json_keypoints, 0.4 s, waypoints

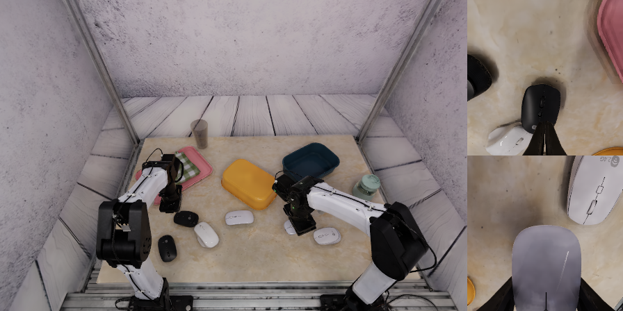R 247 -162 73, 7 -16 -98, -94 -34 -1, 55. L 310 290 76, 1 -1 -100, 100 0 1, 0. Camera -131 65 885, 66 1 -75, 0 -100 -1
{"right": {"points": [239.1, -142.5, 191.2, 282.5, -149.2, 73.4, 212.1, -174.9, 72.8]}, "left": {"points": [308.7, 290.9, 196.3, 320.3, 289.8, 76.5, 300.3, 289.8, 76.2]}}

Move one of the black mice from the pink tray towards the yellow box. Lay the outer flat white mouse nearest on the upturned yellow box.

{"right": {"points": [239.5, -142.1, 191.1, 263.8, -156.1, 73.2, 231.3, -167.4, 72.8]}, "left": {"points": [305.7, 281.0, 194.8, 338.6, 282.8, 75.4, 277.3, 285.5, 74.3]}}
